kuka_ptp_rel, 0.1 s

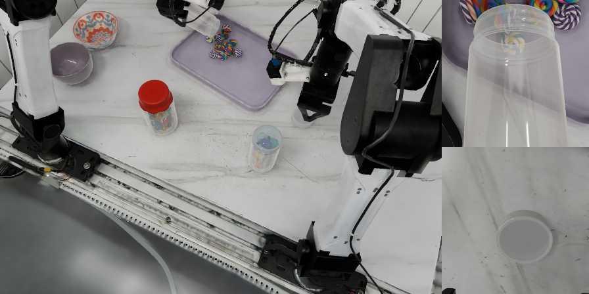R joints 20 110 84 -64 0 -75, 331 -183 79, -2 0 -100, 100 9 -2, 81. L joints -16 114 94 -53 -4 67, 434 192 110, 29 -2 -96, -95 -14 -28, 54. Camera -134 -173 681, 41 19 -89, 42 -91 0

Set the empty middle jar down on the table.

R: PTP_REL {A1 0.06, A2 0.07, A3 0.11, A4 -0.07, A5 0.00, A6 0.08}
R: GRIP(81.3)
L: PTP_REL {A1 -0.68, A2 0.69, A3 1.84, A4 -1.79, A5 -1.62, A6 0.19}
L: GRIP(49.1)
